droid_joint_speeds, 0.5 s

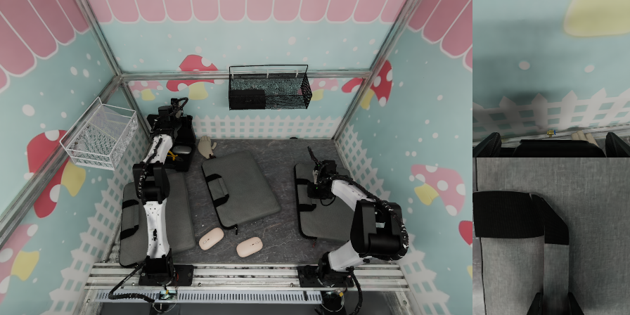R joints -5 91 54 -34 -1 2, 334 -328 56, 33 -2 -94, -10 -99 -2, 18. L joints 3 136 125 -9 10 4, 688 324 225, 93 -9 -35, -10 -99 0, 86. Camera -124 34 883, 63 1 -77, 1 -100 0

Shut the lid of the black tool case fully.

[0.03, 0.05, 0.06, 0.00, -0.09, -0.23, 1.00, 0.00, -0.02, -0.05, 0.03, 0.01, 0.00, 0.25]
